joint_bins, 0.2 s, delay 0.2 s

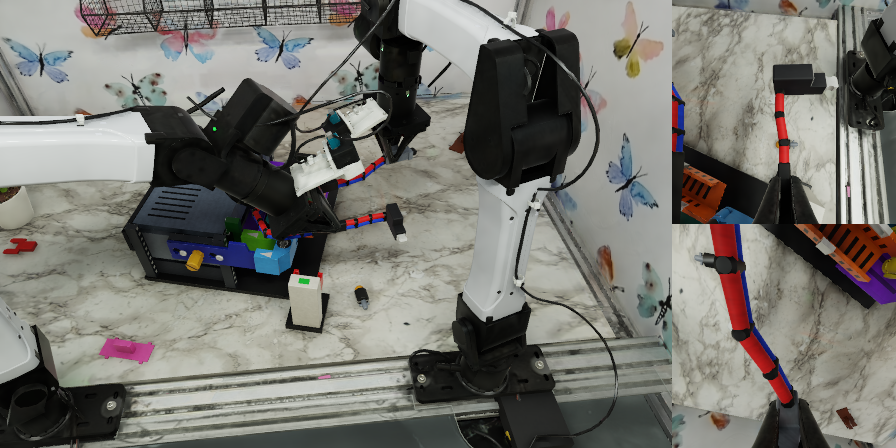R joints 17 101 97 -87 1 -92, 306 -215 197, 0 0 -100, 95 31 0, 14. L joints -64 91 71 -27 13 13, 159 -103 200, 9 -69 -71, -99 -14 0, 8. Camera -307 -70 685, 69 -6 -72, -10 -100 -1

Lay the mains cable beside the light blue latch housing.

128 128 128 128 128 128 0 127 129 128 129 121 121 0
